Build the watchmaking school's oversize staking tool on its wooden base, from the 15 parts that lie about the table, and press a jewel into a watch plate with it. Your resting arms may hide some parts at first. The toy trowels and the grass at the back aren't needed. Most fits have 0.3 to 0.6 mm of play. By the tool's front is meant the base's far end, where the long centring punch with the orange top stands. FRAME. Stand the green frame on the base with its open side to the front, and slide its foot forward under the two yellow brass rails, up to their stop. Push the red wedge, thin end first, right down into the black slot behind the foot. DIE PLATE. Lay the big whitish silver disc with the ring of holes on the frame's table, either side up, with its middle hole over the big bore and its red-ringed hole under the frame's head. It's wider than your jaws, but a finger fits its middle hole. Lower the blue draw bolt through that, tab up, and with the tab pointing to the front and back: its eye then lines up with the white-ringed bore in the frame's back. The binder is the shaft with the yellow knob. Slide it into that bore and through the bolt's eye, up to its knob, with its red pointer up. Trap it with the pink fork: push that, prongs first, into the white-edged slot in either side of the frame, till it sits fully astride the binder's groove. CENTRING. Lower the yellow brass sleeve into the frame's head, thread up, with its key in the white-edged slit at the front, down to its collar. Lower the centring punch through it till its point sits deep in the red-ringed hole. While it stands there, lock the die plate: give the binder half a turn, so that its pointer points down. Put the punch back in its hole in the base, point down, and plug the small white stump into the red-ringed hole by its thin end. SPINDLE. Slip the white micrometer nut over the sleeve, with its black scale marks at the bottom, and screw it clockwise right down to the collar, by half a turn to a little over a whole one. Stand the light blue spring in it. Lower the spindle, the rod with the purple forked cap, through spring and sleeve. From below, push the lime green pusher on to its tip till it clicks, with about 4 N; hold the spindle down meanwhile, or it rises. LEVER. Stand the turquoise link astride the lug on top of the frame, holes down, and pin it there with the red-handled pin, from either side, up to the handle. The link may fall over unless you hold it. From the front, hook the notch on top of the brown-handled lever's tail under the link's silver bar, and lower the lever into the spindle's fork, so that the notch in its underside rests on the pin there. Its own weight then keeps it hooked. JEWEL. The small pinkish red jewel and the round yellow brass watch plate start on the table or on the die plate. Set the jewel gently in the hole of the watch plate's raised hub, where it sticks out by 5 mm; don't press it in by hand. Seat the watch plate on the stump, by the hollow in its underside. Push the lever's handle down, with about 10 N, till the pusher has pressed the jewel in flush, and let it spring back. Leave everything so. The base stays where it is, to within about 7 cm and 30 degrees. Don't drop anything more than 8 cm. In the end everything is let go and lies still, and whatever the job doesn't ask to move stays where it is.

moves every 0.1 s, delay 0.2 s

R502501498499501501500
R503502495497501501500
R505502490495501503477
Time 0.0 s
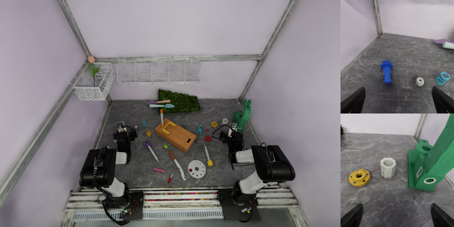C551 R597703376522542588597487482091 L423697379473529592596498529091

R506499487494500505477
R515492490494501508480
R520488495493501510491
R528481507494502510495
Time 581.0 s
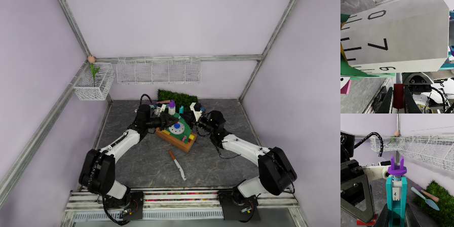C551 R513646369413500550550498587021 L509653365595516525520403487013

L502500504
L502500504
L501500504
L501500503
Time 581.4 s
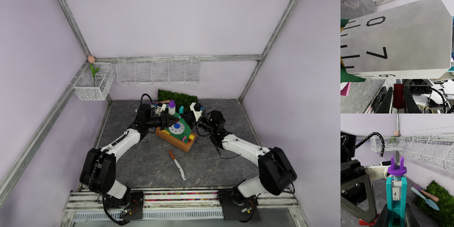C551 R513646369413500550550498587021 L510653366595516525520403487013

L501500503
L501500503
L501500503
L501500503
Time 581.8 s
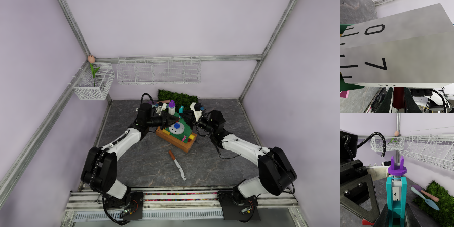C551 R513646369413500550550498587021 L511653366595516525520403487013

L502500503
L501500503
L501500503
L501500503
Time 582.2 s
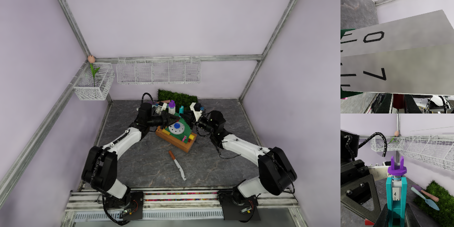C551 R513646369413500550550498587021 L511653367595516525520403487013

L501500504
L501500504
L502500504
L501501503
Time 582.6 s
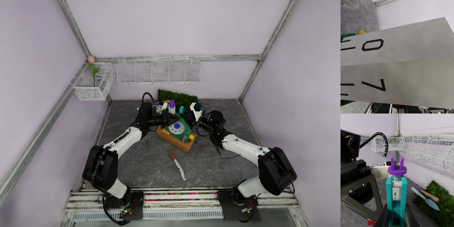C551 R513646369413500550550498587021 L511653368595516525520403487013

L501501502
hold
hold
hold
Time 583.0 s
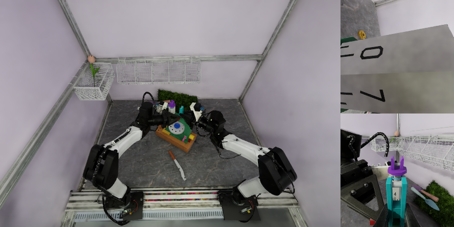C551 R513646370413500550550498587021 L512653368595516525520403487013

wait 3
L500500501500501500514
L500500501500501500510
L500500500500501500505
L499502499
L499501498
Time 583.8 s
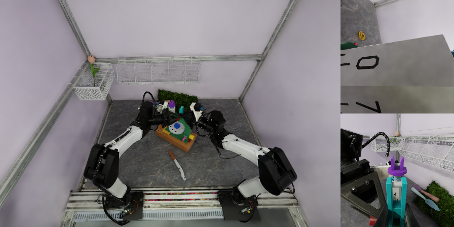C551 R513646369413500550550498587021 L512653369595516525520403486023

L499501498
L499501498
L499501498
L499501498
L500501498
L500501498
L500501498
